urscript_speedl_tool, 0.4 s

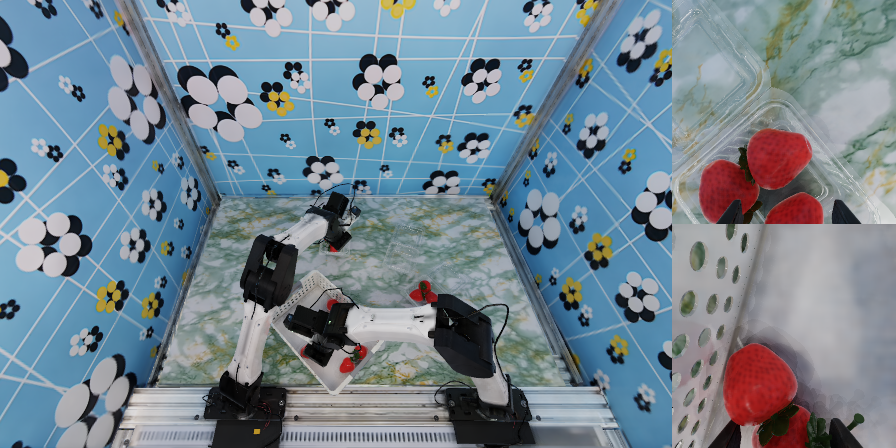R -54 845 246, -24 97 8, 46 4 89, 49. L 4 829 608, 19 90 39, 71 15 -69, 50. Camera 885, -1 77 63, 100 1 0

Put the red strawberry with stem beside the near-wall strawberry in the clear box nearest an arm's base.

speedl(in_tool([-0.001, -0.002, 0.002, -0.01, 0.00, -0.01]), a=5) # right
rq_move(150) # right
speedl(in_tool([-0.001, 0.000, 0.001, 0.00, 0.00, 0.00]), a=5) # left
rq_move(121) # left
